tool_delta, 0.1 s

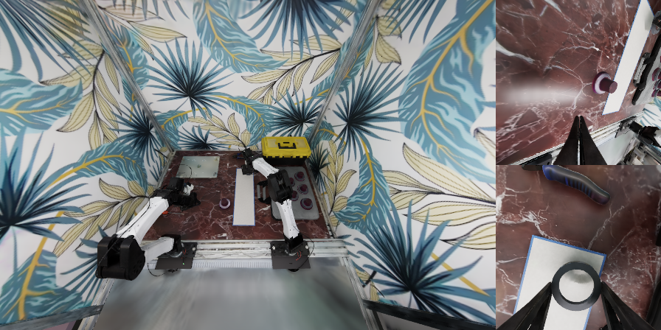R 19 844 605, -10 93 36, 97 1 26, 65. L -275 785 328, 45 87 23, 84 -49 23, 0. Camera 888, 1 79 62, 100 -2 0

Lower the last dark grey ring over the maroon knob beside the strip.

R486473457499502501459 L500500500500500500500
